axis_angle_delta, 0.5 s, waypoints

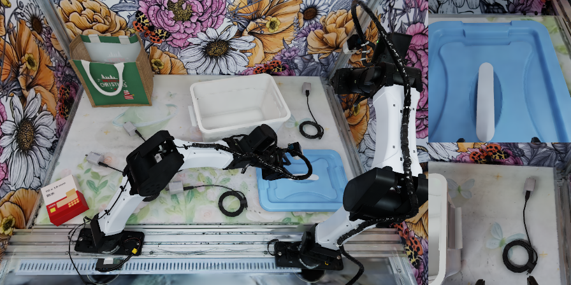R 433 -349 323, 73 12 -67, 17 -99 0, 28. L 246 -244 98, 1 -85 -53, -100 -2 2, 46. Camera -162 -7 844, 55 2 -83, 6 -100 2

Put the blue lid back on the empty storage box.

right position: 0.5 -0.1 -0.2; rotation: 0.41 0.63 -0.66 1.4; gripper: 2.9
left position: 0.7 -2.2 -1.4; rotation: -0.24 -0.40 0.89 2.0; gripper: 4.5
